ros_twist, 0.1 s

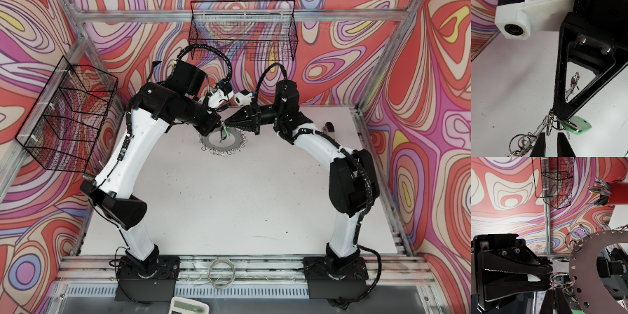R 346 34 343, -23 97 -1, -2 -1 -100, 2. L 332 71 357, 42 -44 -79, -77 -64 -5, 9. Camera -184 -1 937, 56 2 -83, 1 -100 -2

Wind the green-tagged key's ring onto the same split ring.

right_twist: {linear: {x: 0.000, y: 0.000, z: 0.000}, angular: {x: 0.00, y: 0.00, z: 0.00}}
right_gripper: {position: 0.000}
left_twist: {linear: {x: 0.000, y: 0.001, z: -0.004}, angular: {x: 0.07, y: 0.07, z: -0.29}}
left_gripper: {position: 0.009}
